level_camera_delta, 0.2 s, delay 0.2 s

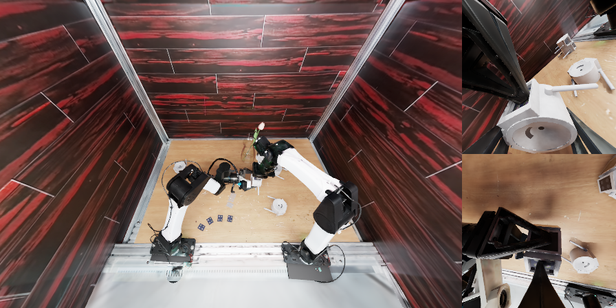R 132 627 353, -20 98 6, 98 20 -3, 0. L 128 674 365, 100 5 -4, -6 68 -73, 72. Camera 795, 0 78 63, 100 1 0

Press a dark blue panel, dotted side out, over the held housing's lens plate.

R506505495494500493500 L501491501505500496459
